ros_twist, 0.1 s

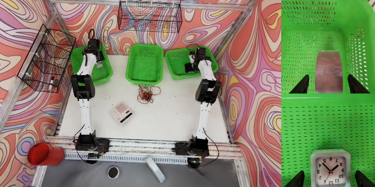R 599 -363 40, 41 -2 -91, 16 -98 9, 80. L 615 372 102, 53 26 -80, 42 -91 -1, 60. Camera -117 13 963, 46 1 -89, 4 -100 1

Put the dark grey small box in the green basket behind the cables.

right_twist: {linear: {x: -0.048, y: 0.014, z: 0.210}, angular: {x: 0.01, y: -0.20, z: 0.03}}
right_gripper: {position: 0.080}
left_twist: {linear: {x: -0.022, y: 0.000, z: 0.140}, angular: {x: 0.00, y: -0.13, z: -0.05}}
left_gripper: {position: 0.060}
